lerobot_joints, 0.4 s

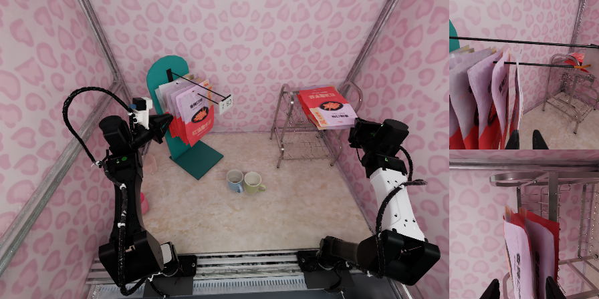R joints -22 69 70 -12 -10 87, 387 -431 387, 96 -20 -20, -20 2 -98, 37. L joints 18 73 74 2 60 -7, 377 274 451, 75 -66 3, -66 -75 7, 13. Camera -145 95 870, 66 -2 -75, -3 -100 0
{"right_j1.pos": -21.9, "right_j2.pos": 68.8, "right_j3.pos": 70.2, "right_j4.pos": -12.4, "right_j5.pos": -10.3, "right_j6.pos": 86.7, "right_grip.pos": 39, "left_j1.pos": 17.9, "left_j2.pos": 73.1, "left_j3.pos": 74.5, "left_j4.pos": 2.2, "left_j5.pos": 59.8, "left_j6.pos": -6.8, "left_grip.pos": 14}

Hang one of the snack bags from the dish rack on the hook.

{"right_j1.pos": -17.9, "right_j2.pos": 68.9, "right_j3.pos": 70.3, "right_j4.pos": -12.3, "right_j5.pos": -10.0, "right_j6.pos": 86.7, "right_grip.pos": 38, "left_j1.pos": 17.9, "left_j2.pos": 73.1, "left_j3.pos": 74.5, "left_j4.pos": 2.2, "left_j5.pos": 59.8, "left_j6.pos": -6.8, "left_grip.pos": 15}
